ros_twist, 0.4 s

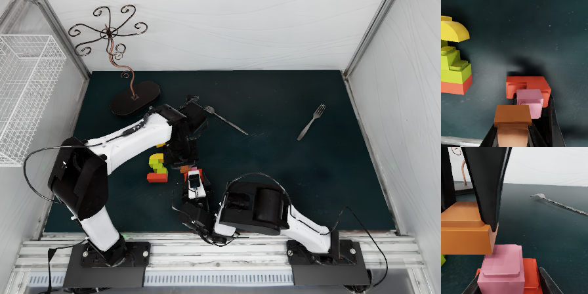R 243 76 37, 98 15 -13, 15 -99 0, 47. L 258 108 100, -1 0 -100, 16 -99 0, 28. Camera -115 -15 861, 50 1 -87, -1 -100 -1

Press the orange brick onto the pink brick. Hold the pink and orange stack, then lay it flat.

right_twist: {linear: {x: 0.000, y: 0.000, z: 0.000}, angular: {x: -0.04, y: 0.00, z: -0.02}}
right_gripper: {position: 0.042}
left_twist: {linear: {x: -0.012, y: -0.019, z: -0.013}, angular: {x: 0.00, y: 0.00, z: 0.00}}
left_gripper: {position: 0.000}
